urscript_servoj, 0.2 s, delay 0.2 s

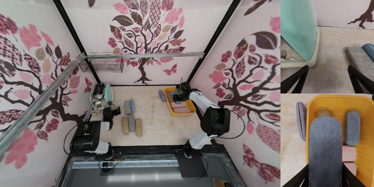R joints -2 102 81 -45 -1 -5, 422 -315 128, 41 1 -91, 5 -100 1, 61. L joints 3 89 20 44 2 -2, 375 316 71, 90 1 -43, 3 -100 4, 94. Camera -57 60 801, 64 -1 -77, -2 -100 -1
servoj([-0.0287, 1.7806, 1.4081, -0.7778, -0.0242, -0.0855]) # right
rq_move(90) # right
servoj([0.0484, 1.5546, 0.3434, 0.7627, 0.0349, -0.0391]) # left
rq_move(1) # left

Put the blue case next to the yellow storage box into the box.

servoj([-0.1398, 2.1896, 2.0142, -0.9700, -0.0839, -0.1835]) # right
rq_move(200) # right
